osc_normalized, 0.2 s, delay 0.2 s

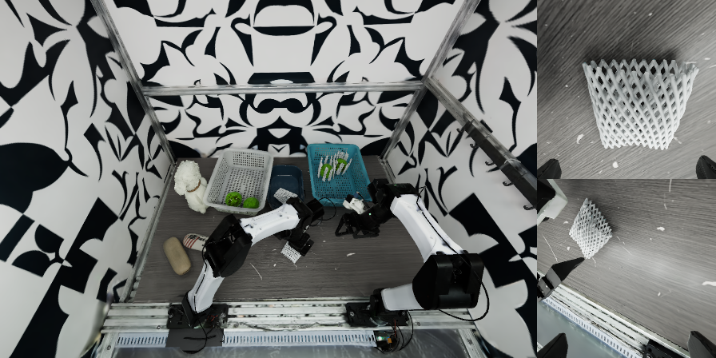R 223 -215 165, -7 50 -87, 13 -86 -50, 88. L 226 -26 68, -2 3 -100, -62 -78 -1, 91. Camera -127 63 907, 63 0 -78, -1 -100 0

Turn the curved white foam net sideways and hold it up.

[0.000, 0.000, 0.000, 0.000, 0.000, 0.000, -0.96, -0.002, 0.002, -0.063, -0.006, -0.002, -0.007, -1.00]
